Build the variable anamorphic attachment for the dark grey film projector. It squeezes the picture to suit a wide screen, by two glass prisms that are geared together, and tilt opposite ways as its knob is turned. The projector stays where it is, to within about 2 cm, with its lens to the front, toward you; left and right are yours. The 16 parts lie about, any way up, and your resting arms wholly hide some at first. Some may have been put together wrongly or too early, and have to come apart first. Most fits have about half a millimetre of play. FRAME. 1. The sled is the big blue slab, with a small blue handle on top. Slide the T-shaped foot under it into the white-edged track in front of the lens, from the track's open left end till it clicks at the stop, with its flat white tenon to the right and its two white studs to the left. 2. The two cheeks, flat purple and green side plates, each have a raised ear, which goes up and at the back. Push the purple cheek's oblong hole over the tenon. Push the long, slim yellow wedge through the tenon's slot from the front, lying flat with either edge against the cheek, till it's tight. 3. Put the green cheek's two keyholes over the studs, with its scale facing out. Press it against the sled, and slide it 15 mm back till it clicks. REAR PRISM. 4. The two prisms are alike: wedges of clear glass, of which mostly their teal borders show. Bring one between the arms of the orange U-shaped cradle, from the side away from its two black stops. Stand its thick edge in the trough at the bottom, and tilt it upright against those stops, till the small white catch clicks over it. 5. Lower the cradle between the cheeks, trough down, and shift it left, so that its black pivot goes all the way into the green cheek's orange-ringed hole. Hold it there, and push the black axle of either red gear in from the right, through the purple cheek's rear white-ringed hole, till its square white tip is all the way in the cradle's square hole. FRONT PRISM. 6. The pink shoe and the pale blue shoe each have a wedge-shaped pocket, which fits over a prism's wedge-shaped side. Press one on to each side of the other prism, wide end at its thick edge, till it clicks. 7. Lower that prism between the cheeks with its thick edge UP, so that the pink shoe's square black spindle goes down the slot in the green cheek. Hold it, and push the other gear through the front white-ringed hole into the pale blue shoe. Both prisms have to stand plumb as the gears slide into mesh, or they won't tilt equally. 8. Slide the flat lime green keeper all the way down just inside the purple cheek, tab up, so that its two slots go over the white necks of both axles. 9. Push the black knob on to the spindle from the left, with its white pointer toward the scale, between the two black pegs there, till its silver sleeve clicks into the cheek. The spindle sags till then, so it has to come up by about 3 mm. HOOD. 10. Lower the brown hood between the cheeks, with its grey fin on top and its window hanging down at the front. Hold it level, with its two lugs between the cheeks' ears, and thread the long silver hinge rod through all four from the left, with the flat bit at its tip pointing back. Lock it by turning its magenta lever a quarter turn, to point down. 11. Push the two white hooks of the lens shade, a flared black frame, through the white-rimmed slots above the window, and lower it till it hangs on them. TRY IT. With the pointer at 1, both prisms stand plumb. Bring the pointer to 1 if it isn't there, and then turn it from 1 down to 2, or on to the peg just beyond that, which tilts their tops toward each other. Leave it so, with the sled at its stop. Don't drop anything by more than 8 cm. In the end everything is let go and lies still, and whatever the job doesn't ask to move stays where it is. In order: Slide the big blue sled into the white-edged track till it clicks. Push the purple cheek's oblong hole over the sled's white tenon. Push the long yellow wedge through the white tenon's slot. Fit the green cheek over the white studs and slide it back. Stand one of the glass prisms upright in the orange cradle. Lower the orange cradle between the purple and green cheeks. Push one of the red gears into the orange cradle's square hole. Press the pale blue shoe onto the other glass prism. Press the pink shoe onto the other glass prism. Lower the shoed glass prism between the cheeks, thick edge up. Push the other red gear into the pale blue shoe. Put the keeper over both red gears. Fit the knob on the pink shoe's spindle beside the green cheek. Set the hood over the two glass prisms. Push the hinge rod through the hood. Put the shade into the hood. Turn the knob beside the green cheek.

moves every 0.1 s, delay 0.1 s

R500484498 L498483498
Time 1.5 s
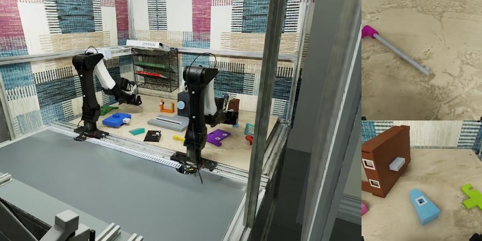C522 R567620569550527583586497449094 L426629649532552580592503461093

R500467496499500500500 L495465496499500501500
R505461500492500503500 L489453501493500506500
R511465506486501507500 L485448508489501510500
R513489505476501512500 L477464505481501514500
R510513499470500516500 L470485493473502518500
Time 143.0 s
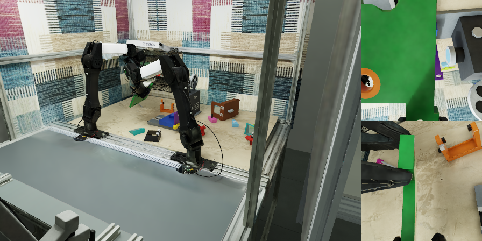C522 R450601601507555583577550461031 L459592611564572473549489586026

R497498501500499500469
R499500500500500500487
R501502499499500499491
R501502499499500499490
R501501499499500499490
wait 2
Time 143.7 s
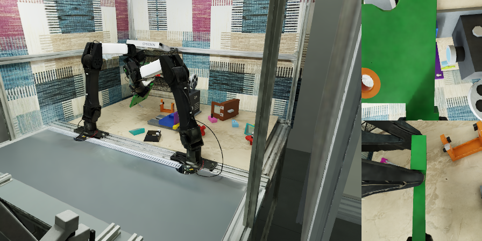C522 R448599601505555584577551462010 L459592611564571473549489587026

hold
hold
hold
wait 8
R509508499496501494490 L500500501501500500516
R518514499492501489490 L500500501501500500516
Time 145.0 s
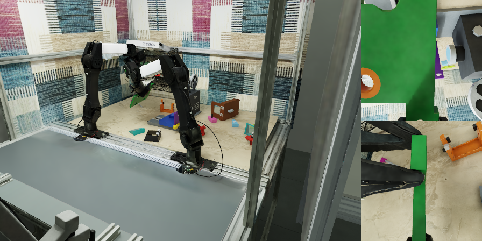C522 R449599601505555583577550462010 L459591611565571473549489587027

R527518498488502484490 L494494504501500500512
R531512498489502484490 L487489506
R533504499490503485490 L479480507
R532501498490502485490 L472475509
R531504498490502484490 L475497508491500504500
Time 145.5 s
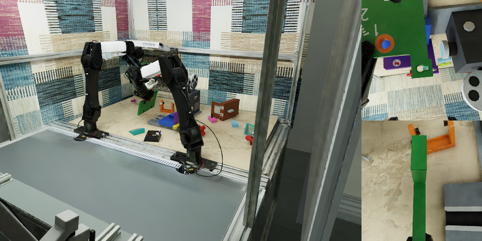C522 R458609600518567572585526455010 L457586614566571476548484587040

R532507497489502483490 L481522507482500506500
R529509496491501486490 L493545498477501509500
R526509497494502489490 L502551491478501509500
R522506498497501491490 L506545485481501507500
R516505498499501494490 L506533486486501505500
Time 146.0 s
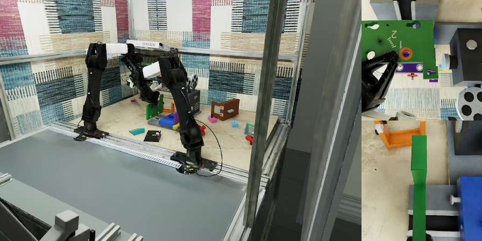C522 R467615599530574561588504452010 L452594617563570466547501588040

R513505498501501495490 L507528488488500505500
R510503499502502496490 L506527489489500505500
R508501500503502498490 L504527489489499505500
R506498502505502499490 L503525490489499505500
R506498502505502499490 L503522491490499505500
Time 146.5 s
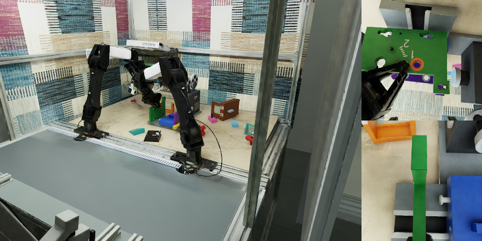C522 R470619598532575558588498453010 L455602614560569459547511588040

R506496503505502499490 L502519491491500504500
R505493504506503500490 L501517490492500504500
R505493503505503500490 L500517490492500504500
R505493503505502500490 L500517490491500505500
R506493503505503500490 L501517490491500505500
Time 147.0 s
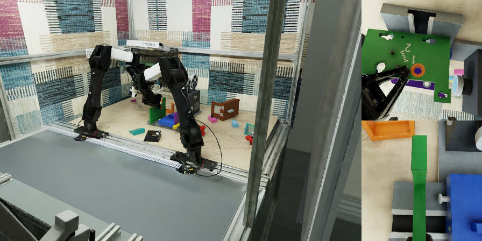C522 R470620597533575558588498453010 L456606613559569457547514587040

R505493503505503500490 L500515490492499505500
R504493502505502500490 L499512491493499504500
R504493502504502500490 L498510492493499503500
R503493501503502500490 L498507493494500503500
R502492500 L497507492494500503500
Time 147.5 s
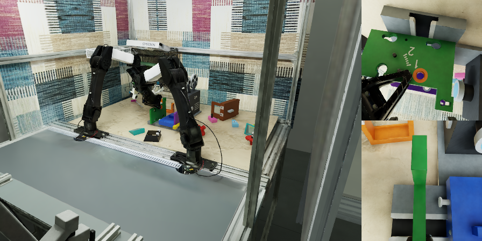C522 R471620598534573559588498452010 L457609613558568456546517587040

R501492500 L497507492494500503500
R502493500 L497507492494500503500
R501493500 L498506494495500503500
R501494500 L498503495496500502500
R501495500 L499500496
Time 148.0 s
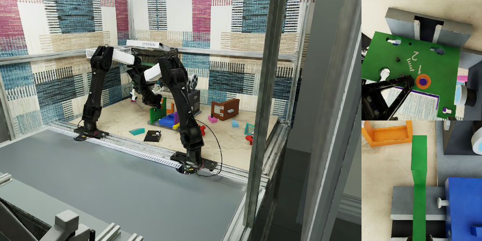C522 R471620598534572560587499451010 L456610611557568453546521586040

R500497500 L499499498
hold
hold
hold
hold
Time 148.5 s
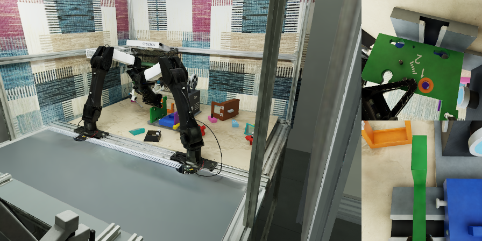C522 R472619598534572560587499451010 L456610611556567452545523586040

hold
R503500501
R506500501
R505500501
R506502500501499500490
R506504499
R506507497
R505508498
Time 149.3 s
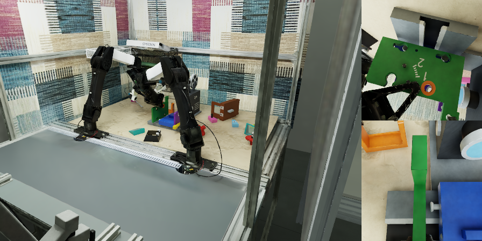C522 R474618598535572560587500450010 L456610611556567452545523586040

R502506499
R501504500
R499503501
R499502501
R499503501
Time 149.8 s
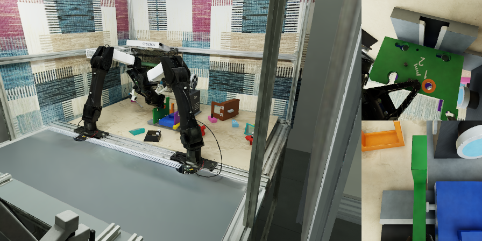C522 R476619597535572560587500450010 L456610611556567452545523586040

R499503500
R499503500
R499502500
hold
hold
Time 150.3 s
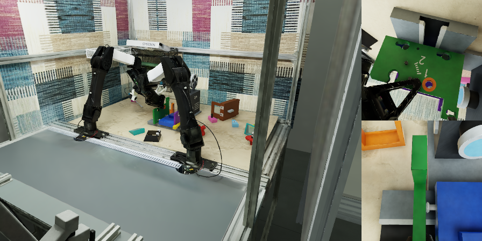C522 R476620597535571561587499451010 L456610611556567452545523586040

hold
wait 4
R500502499500500501490
hold
hold
hold
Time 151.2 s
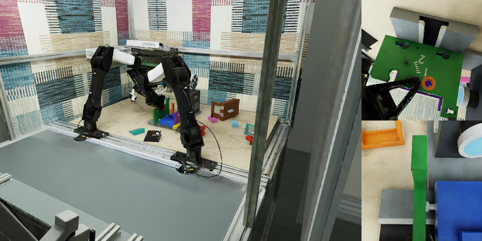C522 R476620597534572561587500451010 L456610611556567452545523586040

R499499501
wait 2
R501499500
R502499499
R503499498
R504500498
R504502498
R504502498
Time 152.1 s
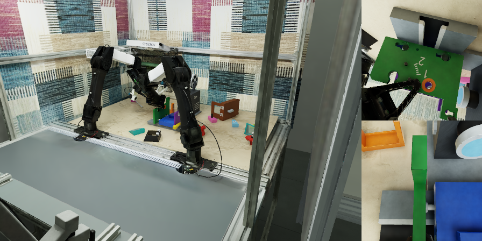C522 R476620597534571561587501451010 L456610611556567452545523586040

R504503497498500499490
R504502497
R504502497
R504502497
R504502497
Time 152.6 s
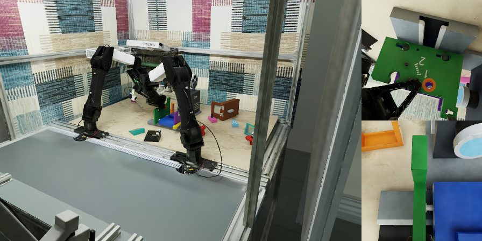C522 R477620597533572561587502451010 L456610611556567452545523586040

R504502497
R504502497
R503502497
R503501498
R503501498
R503501498
R503501498
R502501499
R502500499
R502500499
R502500499
hold
R503500499
R504500499
R504500498
R504500499
